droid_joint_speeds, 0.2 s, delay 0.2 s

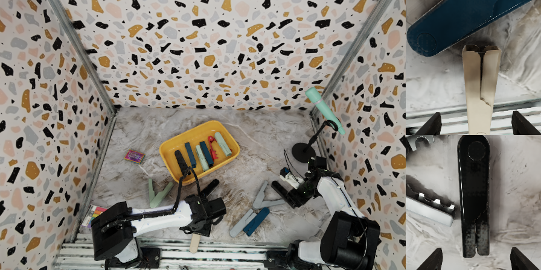R joints -14 84 50 -53 -7 -53, 239 -350 67, 11 9 -99, 63 -78 0, 65. L joints -66 92 58 -57 -1 -55, 103 68 64, 1 2 -100, -20 -98 -2, 65. Camera -90 33 986, 57 2 -82, 2 -100 -1

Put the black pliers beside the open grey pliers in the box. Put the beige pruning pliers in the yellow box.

[0.00, 0.00, 0.00, 0.00, 0.00, 0.00, 0.30, 0.00, -0.02, -0.01, 0.00, 0.00, 0.00, 0.31]
